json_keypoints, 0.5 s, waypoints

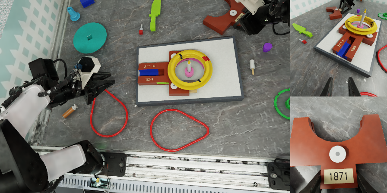R 508 -168 17, 42 49 -77, 76 -65 -1, 50. L 256 259 109, 47 -75 -47, -85 -53 -1, 22. Camera -1 3 712, 31 21 -93, 7 -98 -20
{"right": {"points": [458.5, -226.7, 108.6, 481.9, -144.8, 17.1, 535.0, -190.8, 16.5]}, "left": {"points": [199.4, 349.1, 165.6, 237.9, 248.5, 108.9, 273.4, 270.5, 109.3]}}

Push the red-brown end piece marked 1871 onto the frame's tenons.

{"right": {"points": [440.6, -227.5, 154.2, 467.9, -158.2, 58.9, 492.0, -176.1, 57.5]}, "left": {"points": [230.8, 335.4, 157.7, 231.9, 226.7, 93.9, 303.9, 253.3, 96.1]}}
